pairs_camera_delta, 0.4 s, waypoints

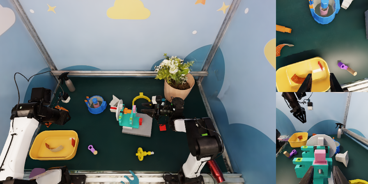R 33 89 829, -99 -13 10, 17 -77 61, 36. L -371 131 754, 11 26 96, 97 20 -16, 32. Camera 898, 0 -63 -77

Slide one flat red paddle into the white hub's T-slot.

R: position x=+5 y=+5 z=-5 rotation rx=+0.5 ry=-0.9 rz=-1.1 grip=-1 | L: position x=+0 y=+0 z=+0 rotation rx=-0.1 ry=+0.0 rz=+0.0 grip=+1
